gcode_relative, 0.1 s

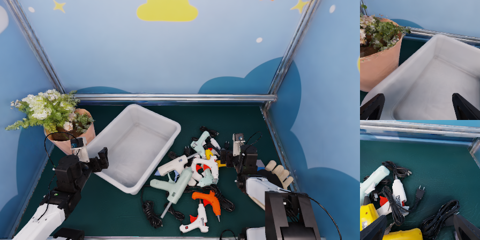R 374 -304 101, 87 1 -49, 4 -100 5, 92. L 313 280 181, 94 -1 -33, 4 -99 14, 92. Camera -136 -52 895, 65 -1 -76, 0 -100 1

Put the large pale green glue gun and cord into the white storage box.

T2 G91 G1 X-5.8 Y-10.8 Z0.8 A0.4 B1.7 C-1.1 S87.2
